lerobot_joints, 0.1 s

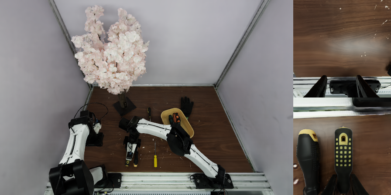R joints 62 146 125 -67 -29 -111, 157 170 17, -44 23 -87, 15 97 18, 22. L joints 16 68 52 -72 0 16, 169 356 111, -2 0 -100, -1 -100 0, 49. Camera -116 65 881, 64 0 -77, 0 -100 0
{"right_j1.pos": 61.8, "right_j2.pos": 146.3, "right_j3.pos": 125.4, "right_j4.pos": -67.4, "right_j5.pos": -29.2, "right_j6.pos": -111.2, "right_grip.pos": 23, "left_j1.pos": 16.0, "left_j2.pos": 68.3, "left_j3.pos": 51.7, "left_j4.pos": -72.2, "left_j5.pos": 0.2, "left_j6.pos": 16.2, "left_grip.pos": 53}

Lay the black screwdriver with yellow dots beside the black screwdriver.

{"right_j1.pos": 62.4, "right_j2.pos": 145.9, "right_j3.pos": 125.1, "right_j4.pos": -64.9, "right_j5.pos": -32.1, "right_j6.pos": -112.2, "right_grip.pos": 38, "left_j1.pos": 16.0, "left_j2.pos": 68.3, "left_j3.pos": 51.7, "left_j4.pos": -72.2, "left_j5.pos": 0.2, "left_j6.pos": 16.2, "left_grip.pos": 54}
